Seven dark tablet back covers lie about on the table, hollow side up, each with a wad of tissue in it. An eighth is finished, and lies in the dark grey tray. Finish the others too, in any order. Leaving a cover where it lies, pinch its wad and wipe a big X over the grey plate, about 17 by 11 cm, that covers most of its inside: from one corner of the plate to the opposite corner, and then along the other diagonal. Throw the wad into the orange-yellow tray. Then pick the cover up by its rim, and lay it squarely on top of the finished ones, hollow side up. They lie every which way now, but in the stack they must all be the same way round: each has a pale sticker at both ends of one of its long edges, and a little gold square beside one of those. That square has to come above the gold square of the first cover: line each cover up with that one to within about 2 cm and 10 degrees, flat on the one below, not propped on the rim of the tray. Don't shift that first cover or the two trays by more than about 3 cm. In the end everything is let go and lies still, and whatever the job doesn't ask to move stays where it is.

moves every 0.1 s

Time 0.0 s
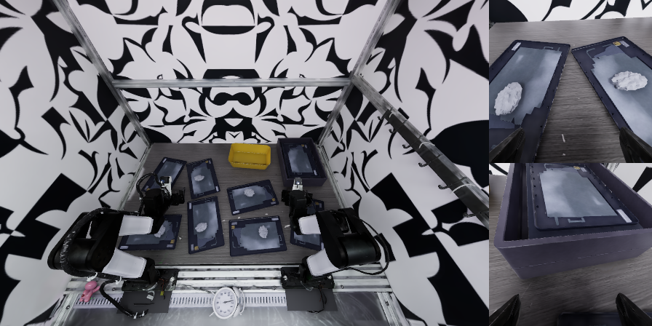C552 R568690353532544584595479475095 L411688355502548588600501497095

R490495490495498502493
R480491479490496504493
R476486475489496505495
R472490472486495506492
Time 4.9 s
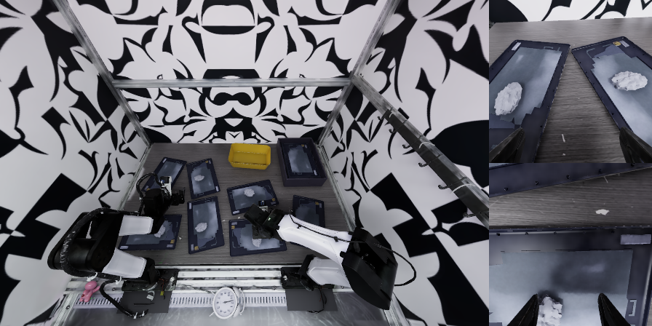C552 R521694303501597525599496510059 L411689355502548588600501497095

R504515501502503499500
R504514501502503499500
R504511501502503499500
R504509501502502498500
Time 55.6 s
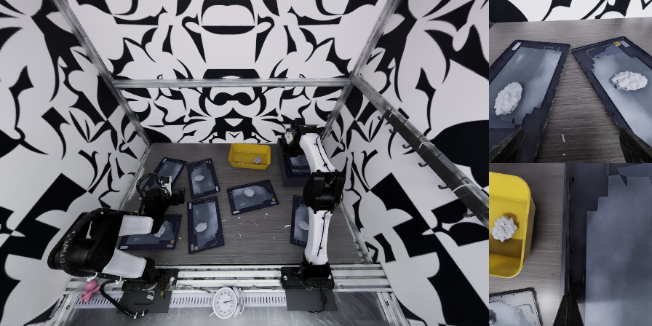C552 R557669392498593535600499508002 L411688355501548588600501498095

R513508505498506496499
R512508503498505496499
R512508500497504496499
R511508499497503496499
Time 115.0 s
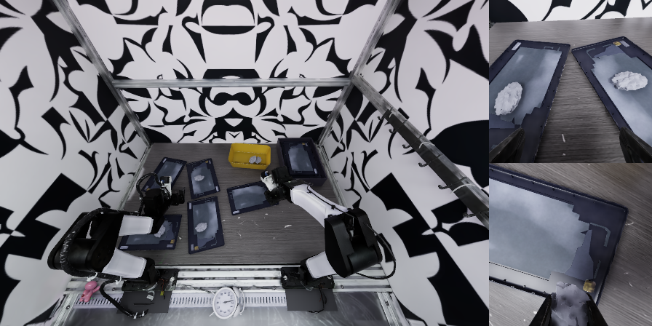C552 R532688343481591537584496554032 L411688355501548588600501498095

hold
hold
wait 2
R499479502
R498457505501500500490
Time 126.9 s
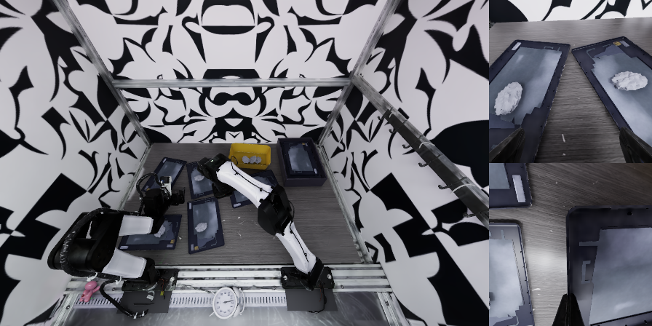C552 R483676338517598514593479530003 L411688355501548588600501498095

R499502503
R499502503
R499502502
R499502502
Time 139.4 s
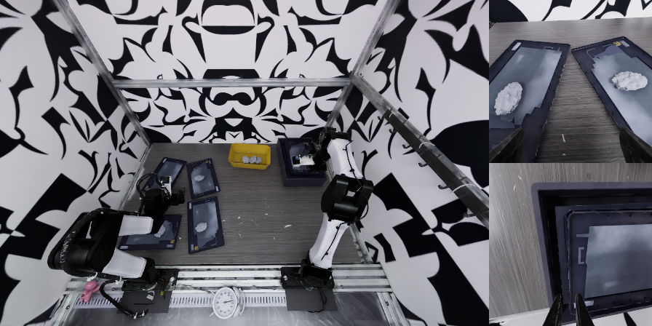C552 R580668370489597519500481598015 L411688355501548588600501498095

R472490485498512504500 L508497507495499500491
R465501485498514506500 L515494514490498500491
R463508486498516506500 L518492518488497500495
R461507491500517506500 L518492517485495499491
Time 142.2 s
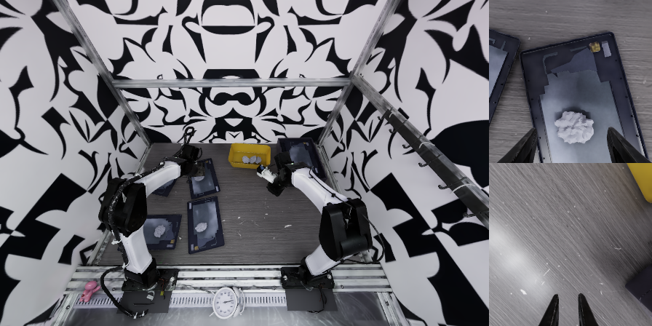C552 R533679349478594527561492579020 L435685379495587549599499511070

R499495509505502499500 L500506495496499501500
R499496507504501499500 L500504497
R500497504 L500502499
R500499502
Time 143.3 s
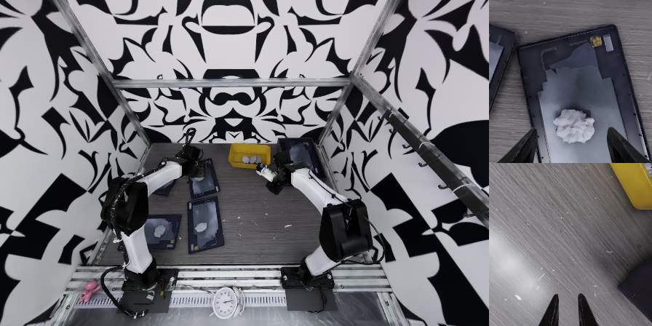C552 R532678351479593531562488578020 L436688378495588547599500510070

L501524499500508500500
L502521499499508500500
L503516500500508499500
L503513501501507499500
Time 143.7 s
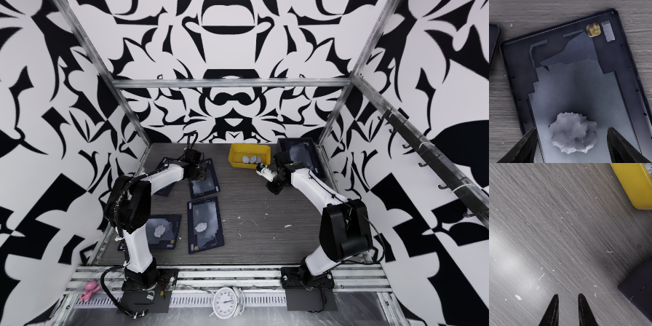C552 R532678351479593531562488578020 L437693378497589546600501505070

L502514499500507498500
L501515499500506498500
L500515499500506499500
L499512499500504499500
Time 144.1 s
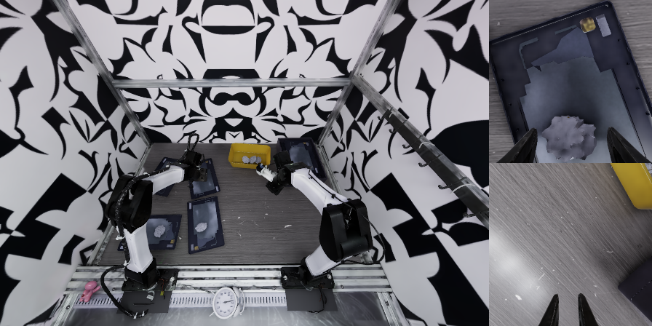C552 R532678351479593531562488578020 L437695378499588547600501501070

L498509499500503499500
L498506498500503498500
L498506498
L498506497
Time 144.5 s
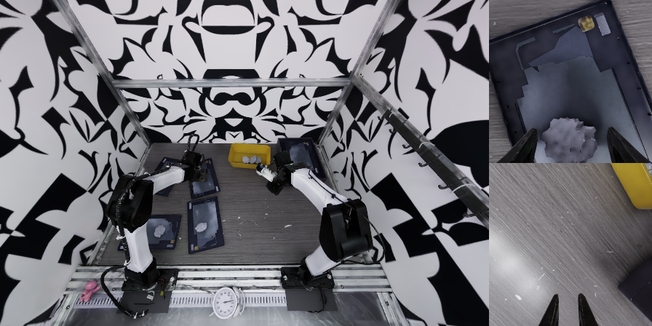C552 R532678351479593531562488578020 L438696378500588547600501499070

L498505498
L498504498
hold
hold
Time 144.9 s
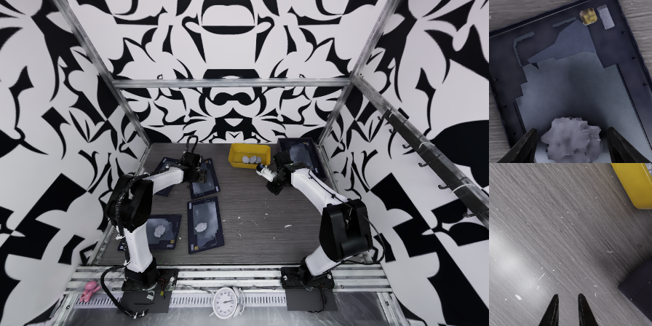C552 R532678351479593531562488578020 L437698378501589546600500498070

hold
hold
hold
hold
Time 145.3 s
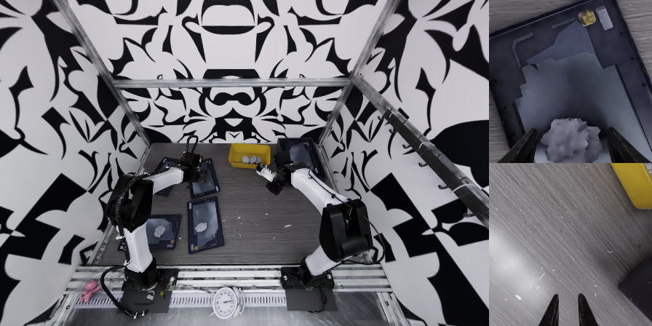C552 R532678351479593531562488578020 L437698378501588547600500498070

L500498500500499500489
L500497500500499500489
L500497500500499500460
L500497500500500500460
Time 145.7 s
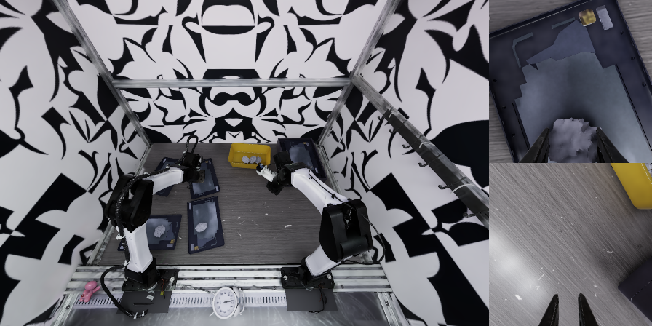C552 R532678351479593531562488578020 L437698378501588547600500498045

L500497500500500500460
L500497500500500500460
L500498500500499500460
L500498500500500500460
L505483516500502500490
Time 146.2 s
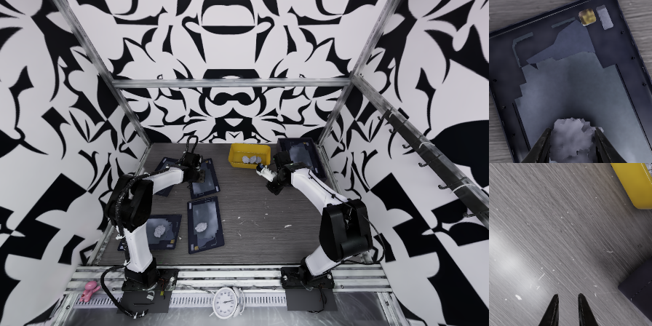C552 R532678351479593531562488578020 L437697378501589546600500498042

L510467533500505500490
L514471546500507500490
L513490544498508501490
L507515523493507502490
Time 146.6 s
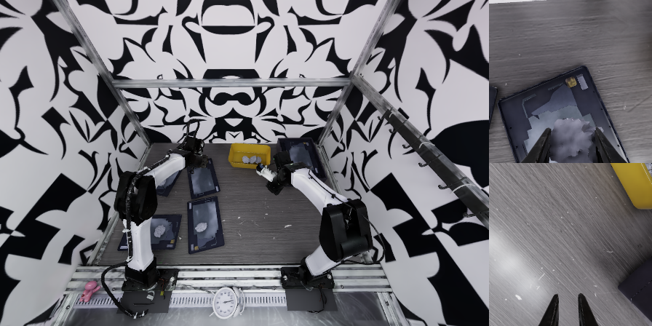C552 R532678351479593531562488578020 L441684395505585553600499493042

L507529518491508503490
L509527523493508502490
L509517526497507501490
L506515516498508501490
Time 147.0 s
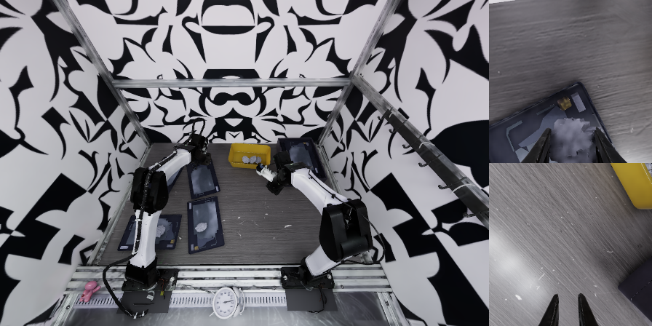C552 R532678351479593531562488578020 L444690402507587548599500487042

L502516503497508501490
L501517499497509501490
L501518500498510500490
L501521501498508500490
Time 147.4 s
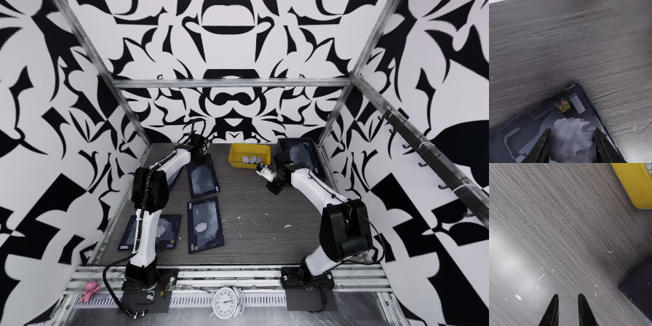C552 R532678351479593531562488578020 L444691402510588546598500480042

L501524501499506500490
L504525497499504500490
L506525493
L504519485
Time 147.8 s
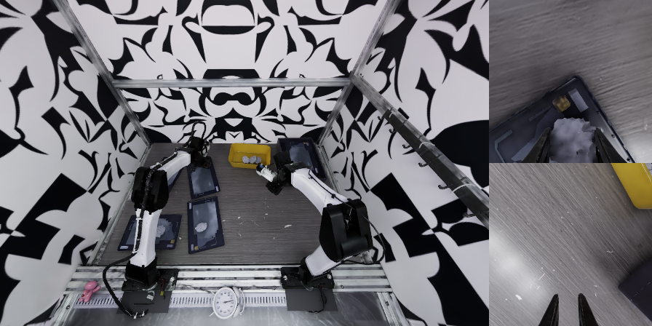C552 R532678350479593531562488578020 L443697400511589544597500477042

L502510480
L498502470
L495503457
L494503451
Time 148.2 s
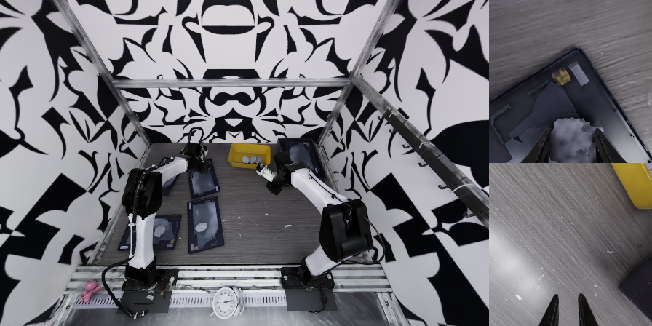C552 R532678350479593531562488578020 L441698392511588547597500477042

L494503451
L497502461
L498502462
L498502460
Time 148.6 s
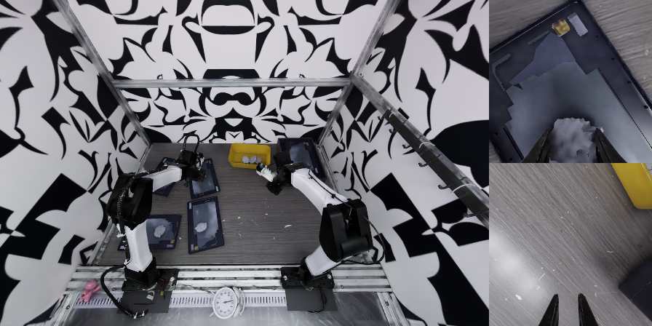C552 R532678350479593531562488578020 L439698380511588546597499477042

L498501461
L497501459
L496501459
L497501464
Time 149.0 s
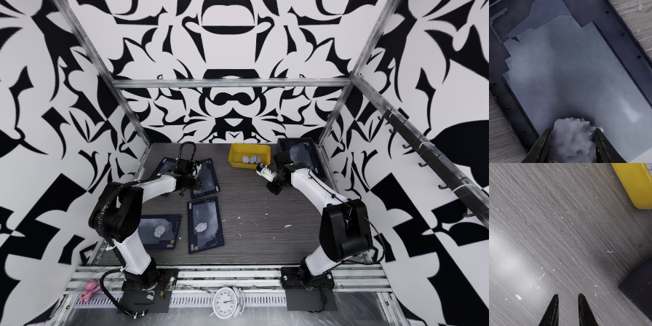C552 R532678350479593531562488578020 L437698367512588545597499477042

L496501462
L496500462
L497492471
L500483484
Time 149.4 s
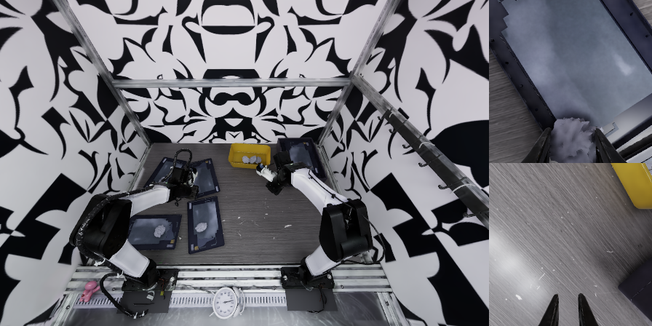C552 R532678350479593531562488578020 L435697355512588545597499476042

L498481510
L495482527
L493481541
L490493543
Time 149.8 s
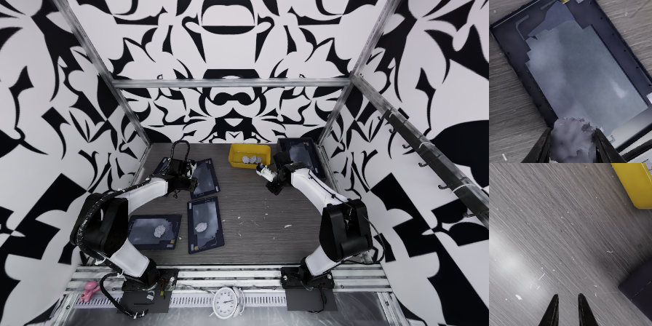C552 R532678350479593531562488578020 L433689364512587548597500477042

L490504539496501501490
L492508535496502501490
L493507537497503500490
L492505539498503500490
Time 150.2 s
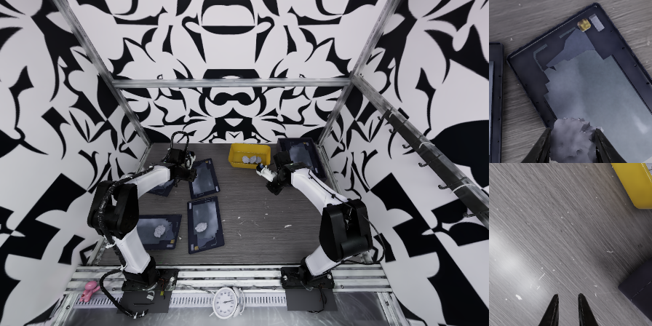C552 R532678350479593531562488578020 L430689375511588547597500478042

L492504540498502500490
L492508540498502500490
L492511538497503500490
L492514537497503500490
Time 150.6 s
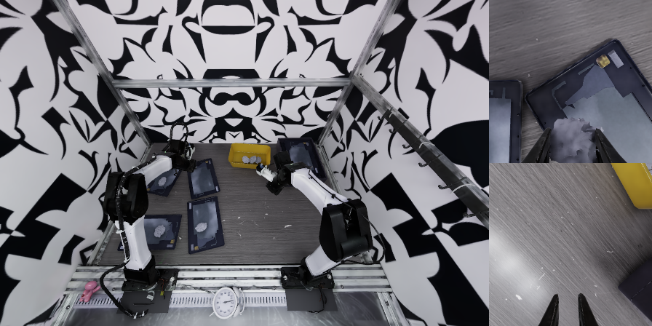C552 R532678350479593531562488578020 L426689392511587547597500478042

L495516523497502500490
L499518508497502500490
L503518498497502499490
L504517499498502499490
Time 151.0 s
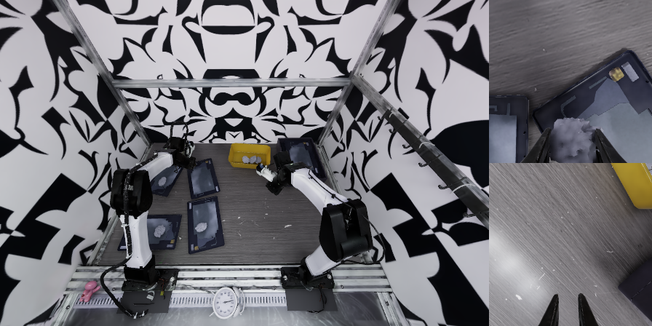C552 R532678350479593531562488578020 L424691396510588547597500478042

L504521499498502499490
L503524499
L502525495
L501523491
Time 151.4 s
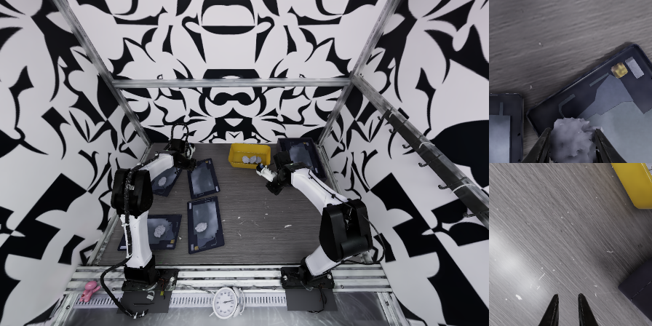C552 R532678350479593531562488578020 L424695394511589545597500477042

L508518487
L516509485
L526502480
L533502470
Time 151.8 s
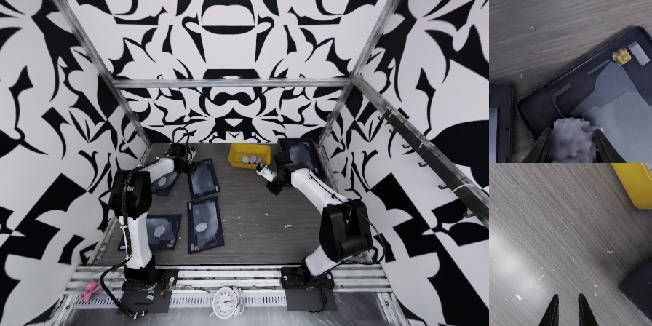C552 R532678350479593531562488578020 L426698391510588546597501477042

L541502463
L542502462
L532502471
L529502472
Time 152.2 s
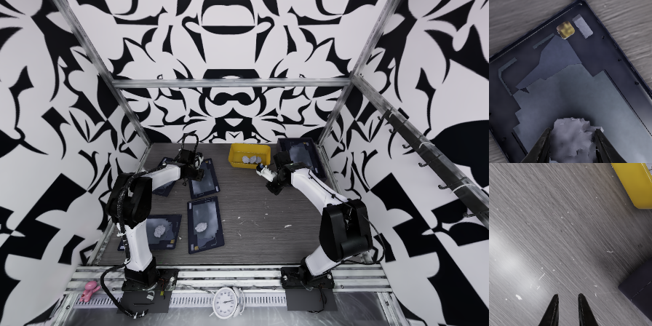C552 R532678350479593531562488578020 L438698381511588546597500475042

L529501471
L528501471
L532501468
L532501468
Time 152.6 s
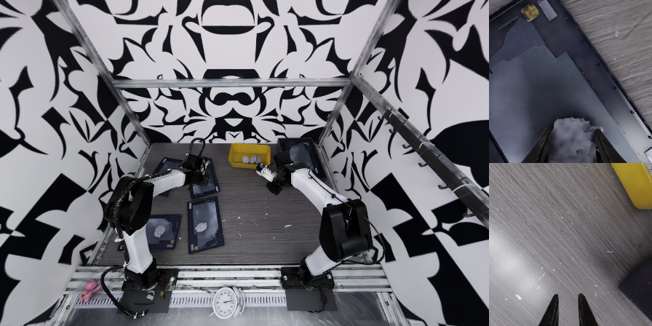C552 R532678350479593531562488578020 L446698373511588545597501475042

L526500472
L528500471
L527500472
L520500478
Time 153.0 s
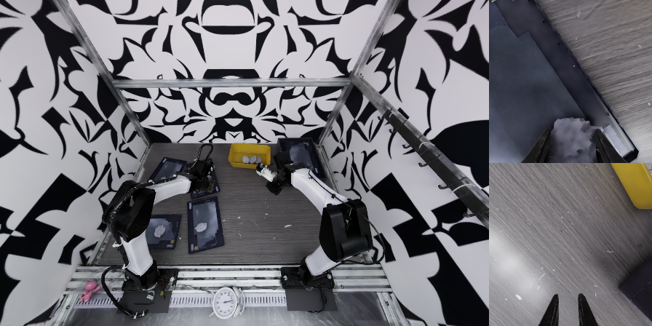C552 R532678350479593531562488578020 L455698365511589545597501474042

L512476485
L504451493
L501452497
L502461503503498499490
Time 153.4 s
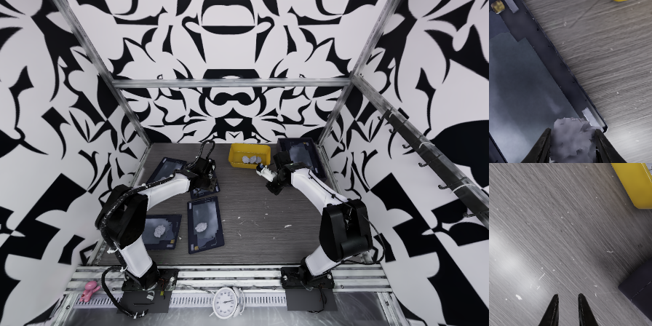C552 R532678350479593531562488578020 L457688363513588545597499475042

L500484499
L498501495
L498501497
hold
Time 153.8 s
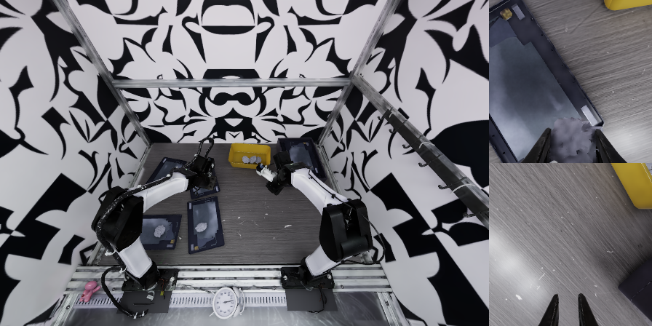C552 R532678350479593531562488578020 L457686362512589545597499475042

hold
hold
L502499501
L501499501
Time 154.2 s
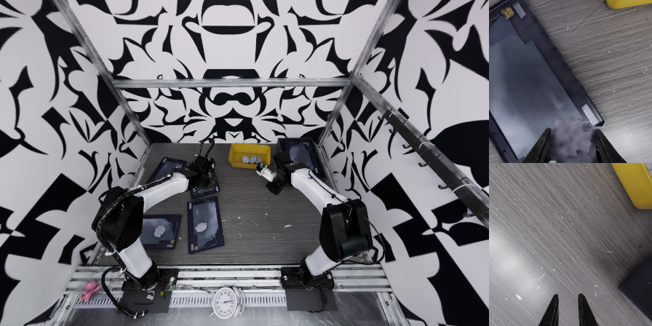C552 R532678350479593531562488578020 L457686362511589545597500476042

L501499501
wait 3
L501499501
L509484513504502499490
L517468525507503498490
L525466535510504497490
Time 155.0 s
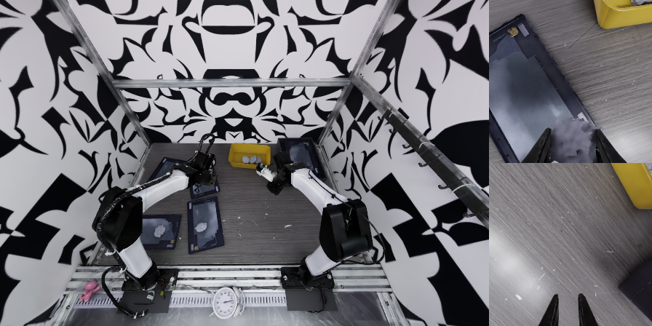C552 R532678350479593531562488578020 L460678367514585550597499476042

L526479537510504498490
L524498533507505500490
L517508523504504501490
L519502527506504500490
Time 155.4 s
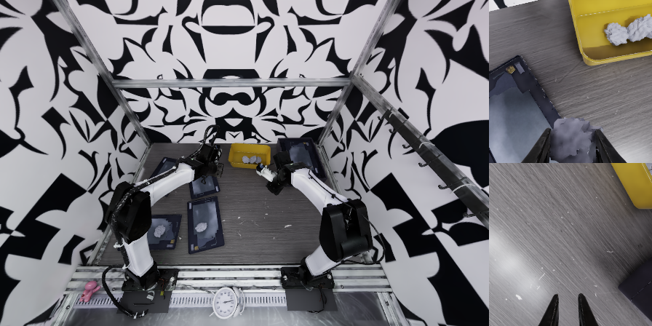C552 R532678350479593531562488578020 L466674376517581556596498473042

L522493531509504499490
L528488540512505497490
L522493531510504498490
L521496531509504498490
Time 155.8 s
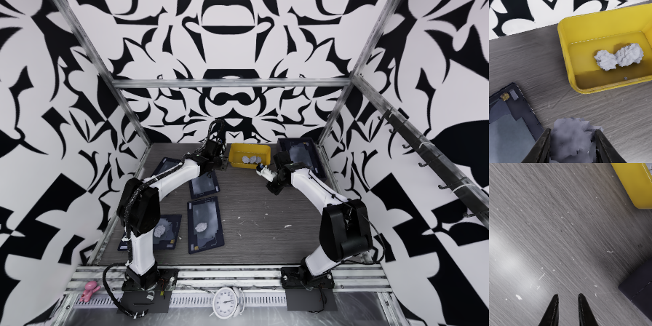C552 R532678350479593531562488578020 L473671385520576562596498471042

L523496533510505498490
L529493540512505497490
L523496531510505498490
L524497531510505498490
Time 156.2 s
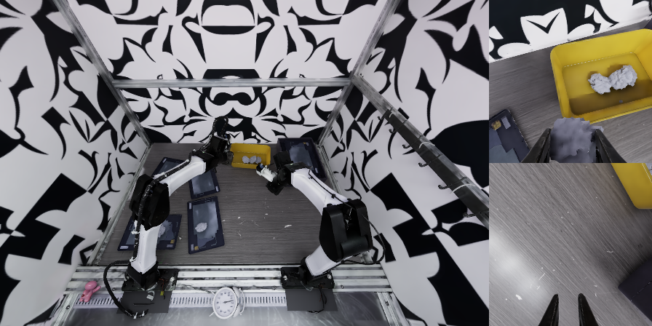C552 R532678350479593531562488578020 L479669395524569568595499468042

L525497533511505498490
L529496538512505497490
L525499531510505497490
L521504525508505498490
